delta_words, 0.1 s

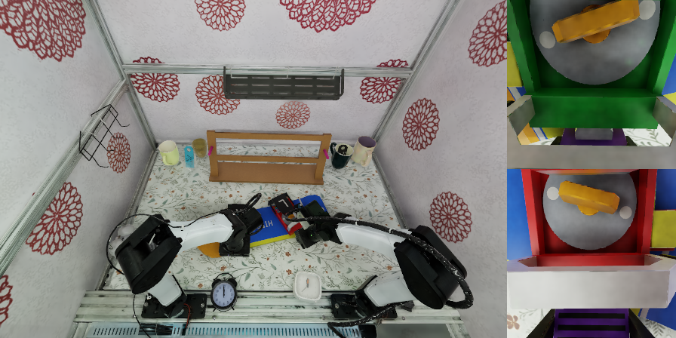R 206 849 375, -16 94 30, 88 0 47, 54. L -55 845 311, 0 100 6, 100 1 -3, 54. Camera 876, 1 77 64, 100 -1 0

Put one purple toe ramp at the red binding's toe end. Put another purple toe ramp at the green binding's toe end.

R close 25 L up 1 away 10 tipaway 0 close 25
